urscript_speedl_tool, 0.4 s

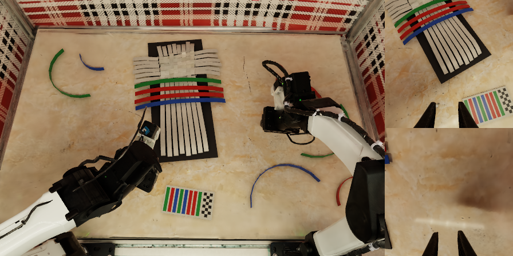R 229 801 365, -21 93 30, 98 22 -1, 26. L -100 699 222, 25 78 57, 91 1 -42, 26. Camera 859, 1 92 40, 100 -1 0

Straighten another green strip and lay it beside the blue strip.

speedl(in_tool([-0.025, 0.048, -0.020, -0.23, -0.09, 0.69]), a=5) # right
rq_move(186) # right
speedl(in_tool([0.002, -0.003, -0.001, 0.01, 0.00, -0.02]), a=5) # left
rq_move(174) # left
